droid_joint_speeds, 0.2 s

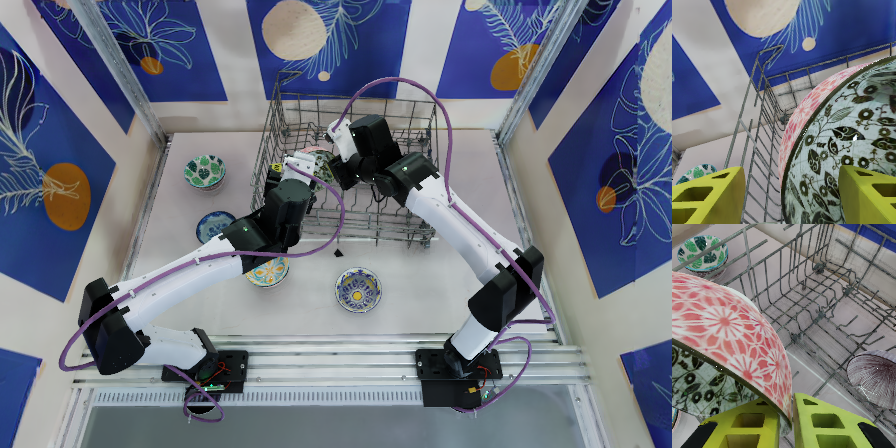R joints 37 94 97 -40 -1 -3, 382 -17 310, 62 49 -61, 64 -77 3, 5. L joints -51 78 66 -9 -49 3, 345 79 329, 97 0 -23, -7 -95 -30, 46. Camera -160 -20 960, 51 1 -86, -1 -100 -1

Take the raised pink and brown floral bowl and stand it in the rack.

[-0.01, 0.03, 0.00, 0.03, -0.04, -0.09, 1.00, -0.04, -0.05, -0.04, -0.06, -0.04, 0.00, 0.50]
